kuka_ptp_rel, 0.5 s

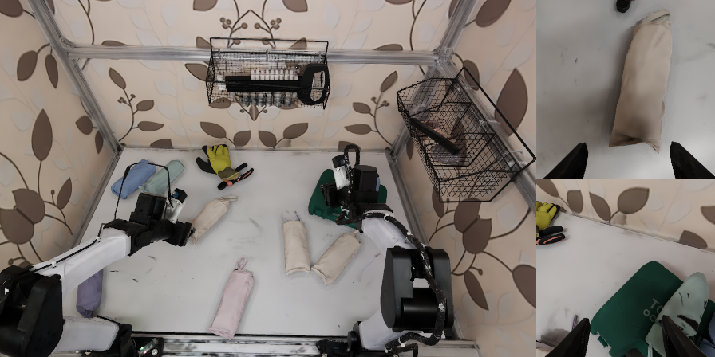R joints 0 89 54 1 -15 -12, 443 -260 154, 80 26 -54, 32 -95 2, 62. L joints -16 77 42 -19 4 6, 323 201 87, 55 -24 -80, -39 -92 1, 70. Camera -142 -67 885, 64 1 -77, 2 -100 0

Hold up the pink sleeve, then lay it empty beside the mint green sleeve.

R: PTP_REL {A1 -0.81, A2 1.37, A3 2.61, A4 -3.82, A5 -7.15, A6 -6.31}
R: GRIP(62.3)
L: PTP_REL {A1 -13.69, A2 -7.83, A3 -5.19, A4 -2.99, A5 -8.38, A6 -11.34}
L: GRIP(70.3)
